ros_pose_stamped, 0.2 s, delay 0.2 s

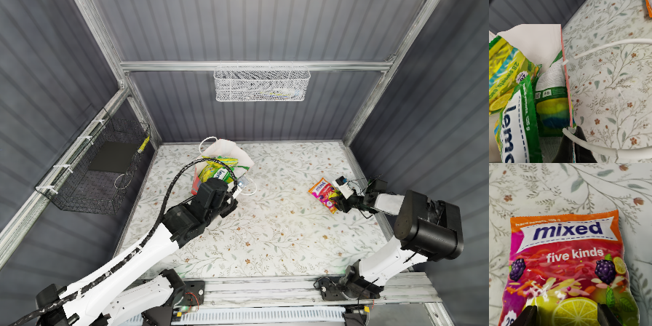R 353 -368 22, 57 43 -70, 58 -82 -4, 44. L 279 107 235, 74 -34 -57, -63 -63 -45, 2. Camera -51 62 797, 63 -1 -78, -3 -100 0
right_pose: {position: {x: 0.3531, y: -0.3684, z: 0.0223}, orientation: {x: -0.881, y: -0.272, z: -0.365, w: 0.133}}
right_gripper: {position: 0.0442}
left_pose: {position: {x: 0.2788, y: 0.1070, z: 0.2350}, orientation: {x: -0.776, y: 0.431, z: -0.459, w: 0.037}}
left_gripper: {position: 0.0020}

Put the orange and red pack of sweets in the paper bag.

right_pose: {position: {x: 0.3575, y: -0.3697, z: 0.0837}, orientation: {x: -0.879, y: -0.280, z: -0.365, w: 0.125}}
right_gripper: {position: 0.0393}
left_pose: {position: {x: 0.2732, y: 0.1020, z: 0.2270}, orientation: {x: -0.764, y: 0.437, z: -0.469, w: 0.076}}
left_gripper: {position: 0.0000}
